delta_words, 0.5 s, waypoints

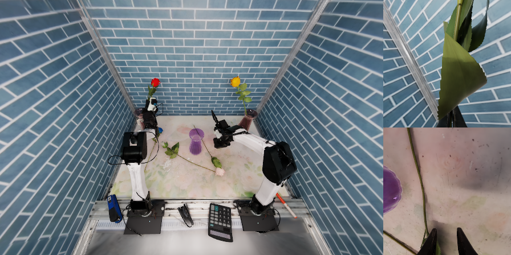R 192 718 423, -16 97 20, 97 11 23, 25. L -316 512 671, -32 -35 88, 77 44 46, 4. Camera 803, 1 77 64, 100 -1 0

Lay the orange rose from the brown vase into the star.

R right 37 up 85 away 59 tipaway 20 cw 5 tipright 7 open 5 L left 7 up 46 near 23 tipaway 5 cw 1 tipright 5 close 3
